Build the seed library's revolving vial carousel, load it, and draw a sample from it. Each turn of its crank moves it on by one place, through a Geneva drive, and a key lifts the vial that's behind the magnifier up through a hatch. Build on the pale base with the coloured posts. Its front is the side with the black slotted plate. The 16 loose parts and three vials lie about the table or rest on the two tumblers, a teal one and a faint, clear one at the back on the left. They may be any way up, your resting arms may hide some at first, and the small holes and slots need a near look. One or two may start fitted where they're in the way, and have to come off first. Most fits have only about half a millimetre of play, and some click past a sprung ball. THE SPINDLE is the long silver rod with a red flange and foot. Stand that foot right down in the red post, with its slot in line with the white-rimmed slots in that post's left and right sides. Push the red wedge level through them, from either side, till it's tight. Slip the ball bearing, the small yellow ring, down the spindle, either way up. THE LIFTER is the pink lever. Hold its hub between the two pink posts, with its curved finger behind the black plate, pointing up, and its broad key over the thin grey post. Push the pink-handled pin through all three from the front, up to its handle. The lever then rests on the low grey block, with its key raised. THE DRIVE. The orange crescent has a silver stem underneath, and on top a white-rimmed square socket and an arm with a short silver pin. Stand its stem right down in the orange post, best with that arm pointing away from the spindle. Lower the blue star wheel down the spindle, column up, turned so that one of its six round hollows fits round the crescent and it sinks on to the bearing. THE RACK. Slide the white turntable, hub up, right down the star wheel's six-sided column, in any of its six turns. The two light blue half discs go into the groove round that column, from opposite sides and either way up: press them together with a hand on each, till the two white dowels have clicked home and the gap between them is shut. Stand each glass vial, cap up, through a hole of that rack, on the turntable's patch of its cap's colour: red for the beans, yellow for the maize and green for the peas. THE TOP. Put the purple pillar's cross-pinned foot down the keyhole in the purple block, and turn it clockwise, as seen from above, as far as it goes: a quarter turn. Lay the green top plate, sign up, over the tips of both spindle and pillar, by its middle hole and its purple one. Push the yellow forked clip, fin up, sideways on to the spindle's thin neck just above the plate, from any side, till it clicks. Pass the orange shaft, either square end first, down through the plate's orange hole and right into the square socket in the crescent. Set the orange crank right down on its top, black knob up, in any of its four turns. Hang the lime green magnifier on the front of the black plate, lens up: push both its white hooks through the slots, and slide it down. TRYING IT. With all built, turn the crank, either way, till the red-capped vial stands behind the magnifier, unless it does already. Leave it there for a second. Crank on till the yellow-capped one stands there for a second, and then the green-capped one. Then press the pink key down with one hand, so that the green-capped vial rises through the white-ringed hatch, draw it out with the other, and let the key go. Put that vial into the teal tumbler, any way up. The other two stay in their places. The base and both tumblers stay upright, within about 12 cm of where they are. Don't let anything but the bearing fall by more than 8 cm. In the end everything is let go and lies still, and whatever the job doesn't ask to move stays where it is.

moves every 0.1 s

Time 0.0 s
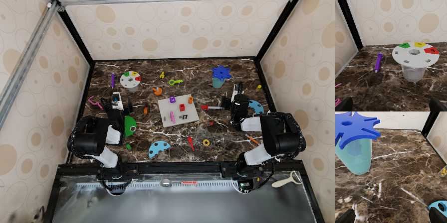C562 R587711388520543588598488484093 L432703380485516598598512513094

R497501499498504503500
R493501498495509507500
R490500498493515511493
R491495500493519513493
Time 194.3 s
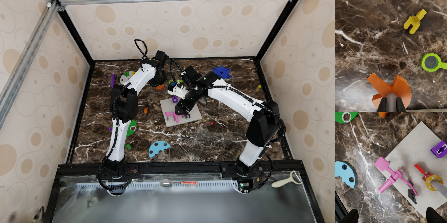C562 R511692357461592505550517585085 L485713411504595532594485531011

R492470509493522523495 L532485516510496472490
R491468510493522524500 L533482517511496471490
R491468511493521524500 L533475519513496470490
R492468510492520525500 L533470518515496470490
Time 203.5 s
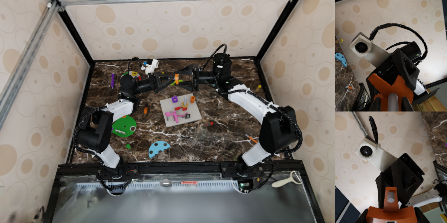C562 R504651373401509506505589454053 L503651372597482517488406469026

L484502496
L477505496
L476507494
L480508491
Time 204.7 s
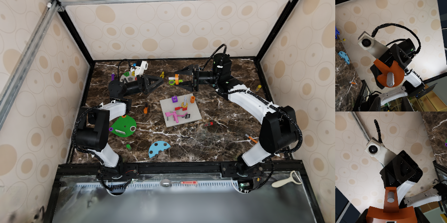C562 R504651373401509506505589454053 L491653370597481516487406467026

L496504495
L497504496
L497504497497499501500
L497504497497499501500
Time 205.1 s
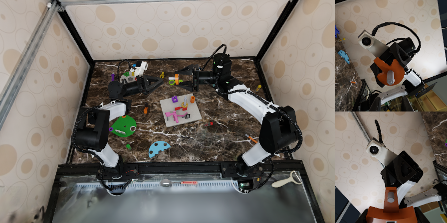C562 R504651373401509506505589454053 L490653370597481516487406467026

L497503498
L498500498
hold
hold
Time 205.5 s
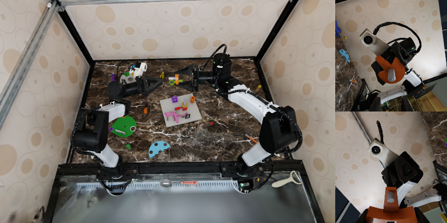C562 R504651373401509506505589454053 L490654369597482517488406470026

hold
hold
hold
hold
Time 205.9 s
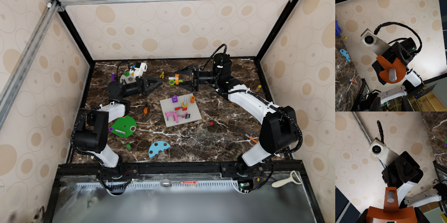C562 R504651373401509506505589454053 L490654369597482517488405470026

hold
hold
R504507503499501494490 L495503499504496503500
R508515505497502488490 L490506497507492506500
R511522508496503481490 L484509496511488510505
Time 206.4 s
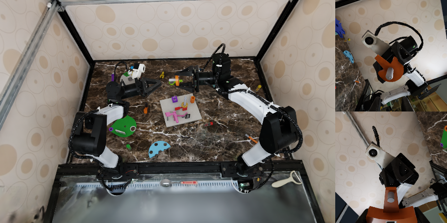C562 R505653373401513506509588453053 L488655368597484519491406467026

R514525512496504477490 L481512497514486513505
R516533513494505474490 L479518500514485516505
R517546513491505471490 L479524503513485518500
R518555512488506469490 L479528503512486519500
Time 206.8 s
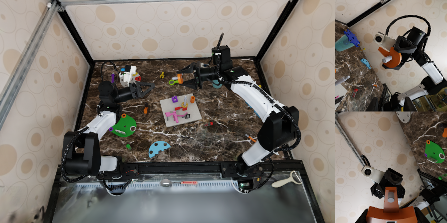C562 R508656377406534511525584452053 L481656365595494531511415449032

R520556510488506468490 L478530502511488520500
R521552509489505468490 L477532500511490522506
R522548508490505468490 L476531498511491523506
R522547508490505469490 L476529496512494524506
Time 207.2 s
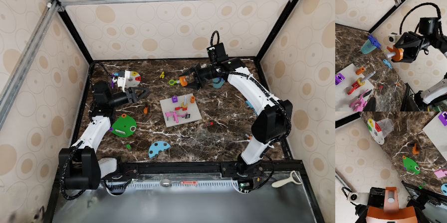C562 R512665381418555513541574446053 L475662364591506541532424443038

R523547506489505469490 L475526495513497524500
R524547505489505468490 L474523495513500524505
R523546504488504468490 L473521493514502525500
R522545502488504468490 L473521491515506524506
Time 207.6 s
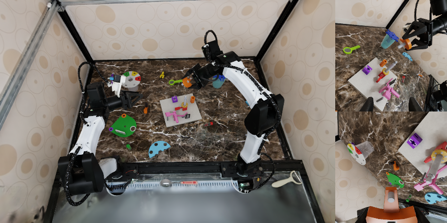C562 R518676386438577514556556439053 L464671363584524548552445435044

R523544501488504468490 L473521488515508524500
R525544500488504468490 L472523487515512522506
R526543500488504468490 L472525485514515520500
R527543499488504468490 L472525484515517517506
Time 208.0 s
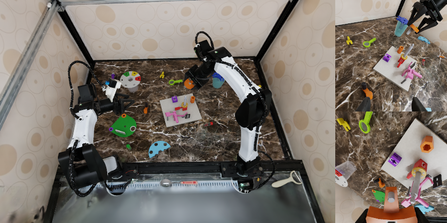C562 R522685389460591512565537433053 L452679361579537548559469426052

R528542498487505468490 L474523481516520514500
R528541496487505468490 L477519480518521510506
R527539495487506469490 L481513481518520506500
R524531491489505474490 L491505484514516501500
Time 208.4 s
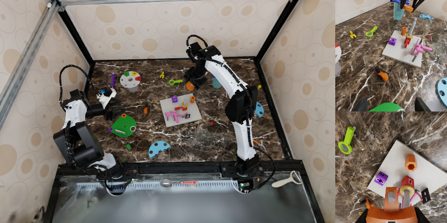C562 R526694393483598508568518429053 L441688357580543541550490414058

R522530489490504480490 L497499487511513498500
R520528487491502485490 L500495492508509497500
R517528489492502488490 L499495495506506495500
R514529490492502489490 L500495497503504494500
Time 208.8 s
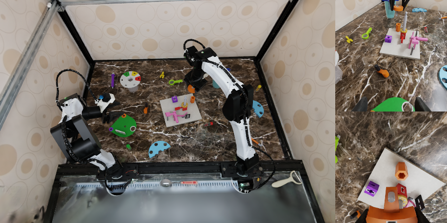C562 R529699392492600506568510428053 L439690355583542538541501409058

R512523492493501491490 L501495498501503494500
R510521493494501492490 L502493500499501493500
R510523491493501492490 L503492500497500493500
R510525490493501492490 L503493501496499492500
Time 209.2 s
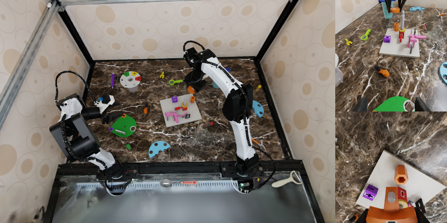C562 R529701392493600506568509428053 L438690354583542537538505408058

R510524491493501493490 L503493501495499492500
R510523491494501493490 L503493501495499492500
R509518491494501493490 L503493501496499493500
R509515491494501493490 L503494500497499494500
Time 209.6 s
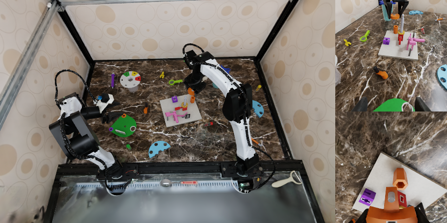C562 R529705392493600505568508427053 L439689354585539536539501408058

R510511492494501493490 L502496500498499496500
R510511491494501493490 L501498500
R510511491494501493490
R510511491494501493490
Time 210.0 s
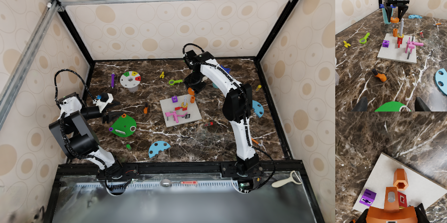C562 R529706392494600505568508427053 L439688354586537536539498408058

R509511491494501494490
R507509492495500495490
R504505494497500497490
R502501497
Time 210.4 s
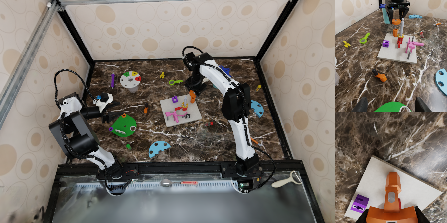C562 R531708391499600501568502427053 L439688354586537536539498408058

hold
hold
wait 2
R498502499
R498505498501500501490
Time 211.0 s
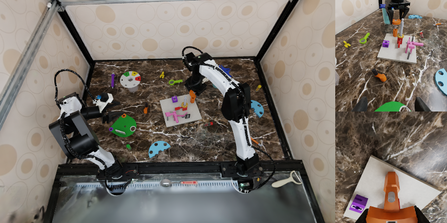C562 R531709390499600501568501427053 L439688354586537536539498408058

R498506498
R499504498
R498497502503500502490
R499497501503500502490
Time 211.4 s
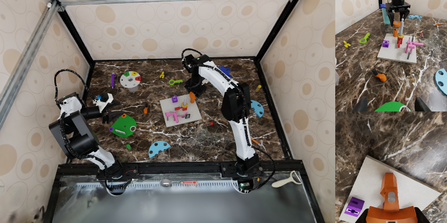C562 R532711389500600499568499427053 L439688354586537536539498408058

R499497501
R499497501
R499497501
R499497501
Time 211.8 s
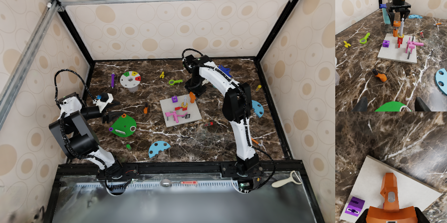C562 R532711389499600501568501427053 L439688354586537536539499408058

R499497501
R499497501
R499497501
R499497501
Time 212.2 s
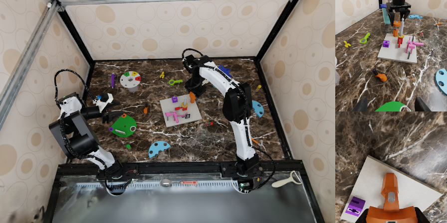C562 R531711389499600501568502427053 L439688354586537536539499408058

R499497500
R500497499
R500497499
R500497499
R500497499
R500497500
R500497500
R500498500
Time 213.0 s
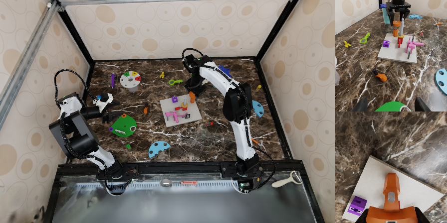C562 R531710390499600502568503427053 L439688354586537536539499408058

hold
hold
hold
hold
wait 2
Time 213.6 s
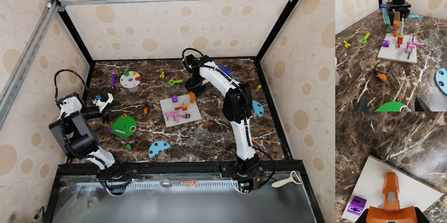C562 R531710390499600502568502427053 L439688354586537536539499408058

hold
hold
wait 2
R500502500499500499490
R500504500
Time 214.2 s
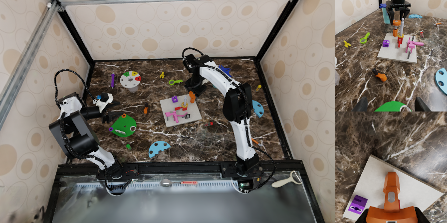C562 R531709390498600502568503427053 L439688354586537536539499408058

R499506500
R500510500497500499490
R500510499497500498490
R500510500497500498490
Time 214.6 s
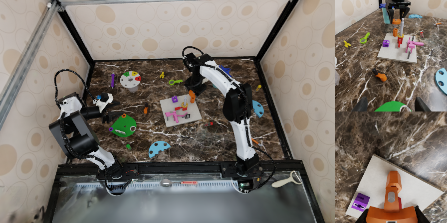C562 R531708390498600503568504427053 L439688354586537536539499408058

R501514499497500498490
R501516498496500498490
R501517498496500498490
R501517498496500498490
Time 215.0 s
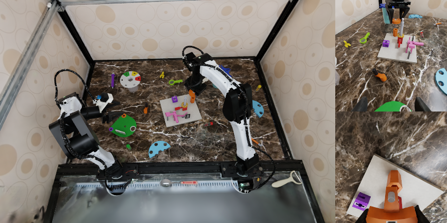C562 R531708390498600503568504427053 L439688354586537536539499408058

R501516498496500498490
R501512498497500498490
R501506499
hold
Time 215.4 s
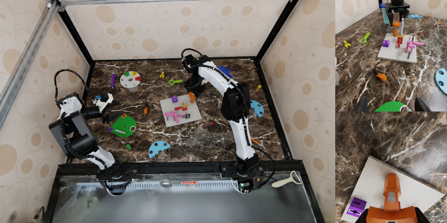C562 R531711390499600500568501427053 L439688354586537536539499408058

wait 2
R500503499
R501506499
R501507499
R500509500
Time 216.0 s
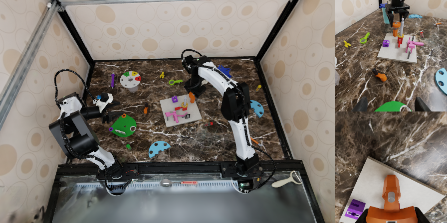C562 R531713390500600500568500427053 L439688354586537536539499408058

R500508500
R500509500
R500510500
R500510500
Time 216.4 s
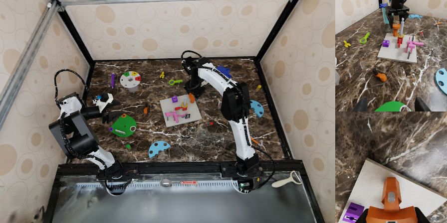C562 R531715390500600500568500427053 L439688354586537536539499408058

R500510500
R500510500
R500510499
R500510499
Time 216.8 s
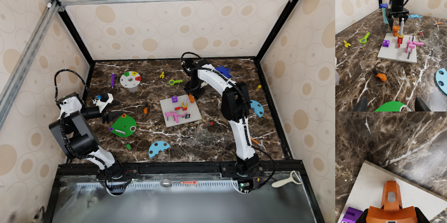C562 R531717390500600500568500427053 L439688354586537536539499408058

R500507499
R500504499
R500502499
R500500500
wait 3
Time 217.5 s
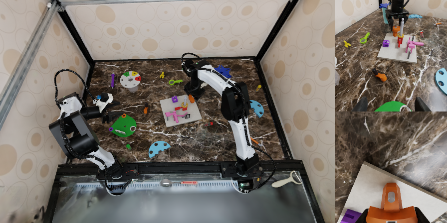C562 R531718390500600500568500427053 L439688354586537536539499408058

R500500500500500500514
R500500500500500500513
R500500500500500500512
hold
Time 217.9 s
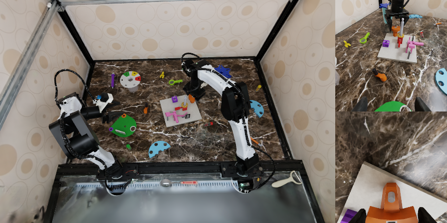C562 R531718390500600500568500427066 L439688354586537536539499408058

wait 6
R500491500502500501500
R500483500504500502500
R500468500502500501500
R500452500501500500500
R505439503506500505500
R513441501510500509500
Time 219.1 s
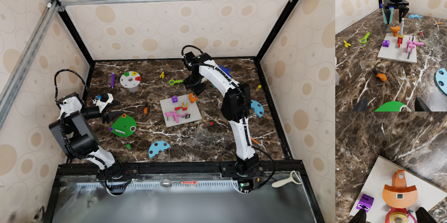C562 R530708392497600505568505427066 L439688354586537536539499408058

R526462497512500512495
R532468504518500517495
R533474516524500520495
R528478526528498522500
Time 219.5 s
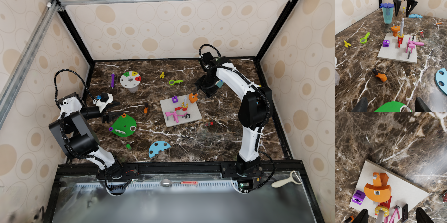C562 R543702387486598513563519425060 L439688354586537536539499408058

R524481530530497522500
R522481532531496522500
R523477532532496522495
R523473533534495522495
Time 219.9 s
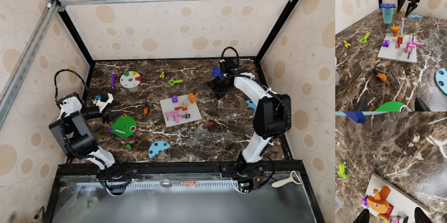C562 R555704391469590531555543429056 L439688354586537536539499408058

R524471532535495521494
R524470531535495521500
R524468530536494520500
R525466529536494520500
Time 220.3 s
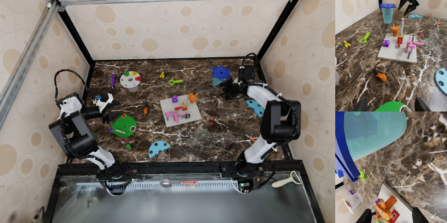C562 R567705395454574549542566438052 L439688354586537536539499408058

R525464528537494519495
R526462526538494518495
R527463525538494518495
R526467523536494517500
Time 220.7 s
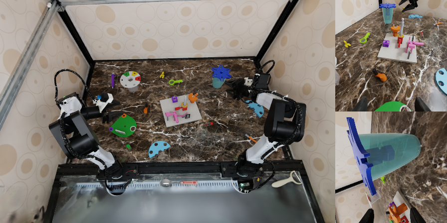C562 R578702401444550566525586456046 L439688354586537536539499408058

R516472518528494512500
R513471514526494510500
R512469512525494509500
R513473510523495508500
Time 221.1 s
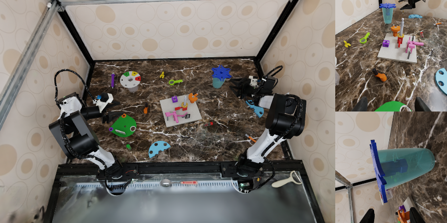C562 R584700404438531572514595471045 L439688354586537536539499408058

R514479507520496507500
R508478504517496504500
R506477503517496503495
R506478502517496503495
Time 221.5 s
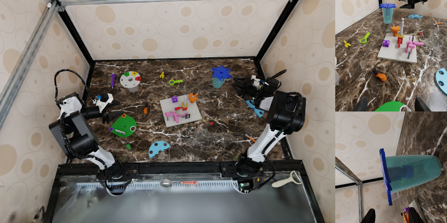C562 R588699406436520574507598480042 L439688354586537536539499408058

R508482502517497504500
R509484501516498505500
R506482500515498503500
R505479500515498502500
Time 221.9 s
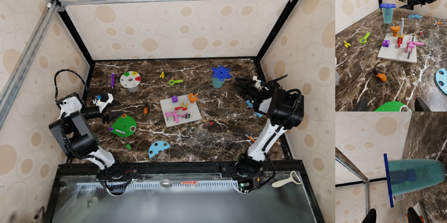C562 R590699407435510575500599486041 L439688354586537536539499408058

R504478500516498501500
R504482499514498500500
R503484498511498499500
R502483498510499498500
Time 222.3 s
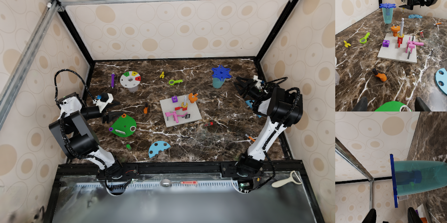C562 R591698407434504575496600491041 L439688354586537536539499408058

R501484498509499497500
R502486498508499497500
R501488498508499497500
R501490498507500497500
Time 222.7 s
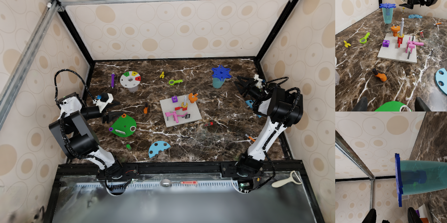C562 R591696407434501575497600496041 L439688354586537536539499408058

R501492499505500497500
R501496499503500498500
R501498500
hold
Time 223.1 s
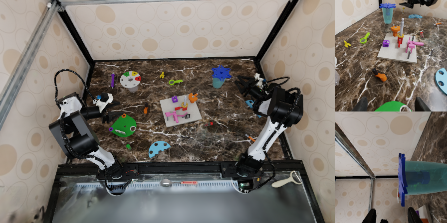C562 R591694407434500575498600499041 L439688354586537536539499408058

hold
hold
hold
R494507505
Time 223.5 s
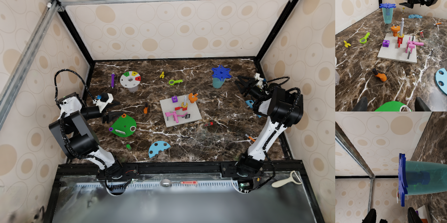C562 R591694407434500575499600499041 L439688354586537536539499408058

R490514509
R491515510
R489514513500500501495
R490506516501501500495
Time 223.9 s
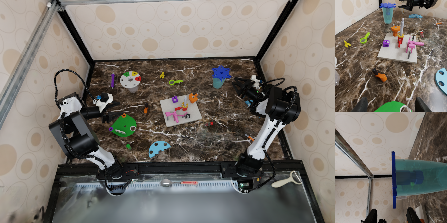C562 R588699408433501574499600498037 L439688354586537536539499408058

R491502518
R494500515
R496501513
R496502512
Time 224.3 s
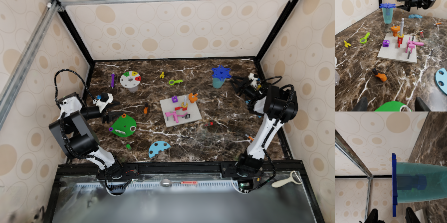C562 R586699410433500574499600499036 L439688354586537536539498408058

R495502513
R495502512
R496502512
R496502512
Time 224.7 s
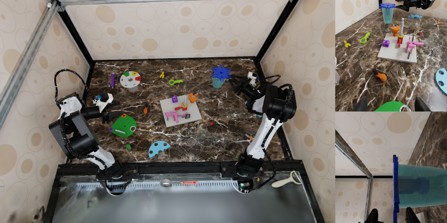C562 R585698412433499574500600500036 L439688354586537536539498408058

R497503511
R498504510
R499505508
R500505507
